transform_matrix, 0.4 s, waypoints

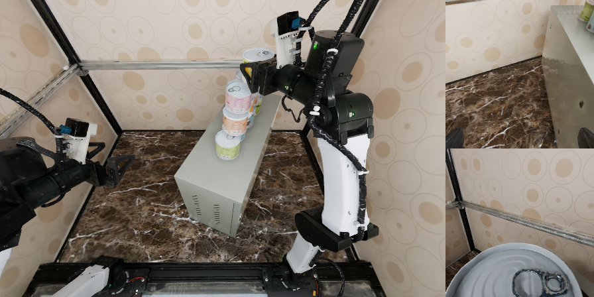R 391 -151 592, 85 53 -7, 53 -85 -2, 75. L 245 221 428, 84 -38 -38, -41 -91 0, 97. Camera -57 -59 799, 64 -1 -77, -2 -100 0
right matrix: 0.064 0.527 0.847 0.391 0.020 -0.850 0.527 -0.151 0.998 -0.017 -0.065 0.592; gripper: 0.075
left matrix: 0.345 -0.415 0.842 0.245 -0.155 -0.910 -0.385 0.221 0.926 0.002 -0.379 0.428; gripper: 0.097

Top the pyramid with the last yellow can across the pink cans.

right matrix: 0.027 0.507 0.862 0.404 0.001 -0.862 0.507 -0.137 1.000 -0.013 -0.024 0.599; gripper: 0.059
left matrix: 0.345 -0.416 0.841 0.244 -0.155 -0.909 -0.386 0.220 0.926 0.003 -0.379 0.428
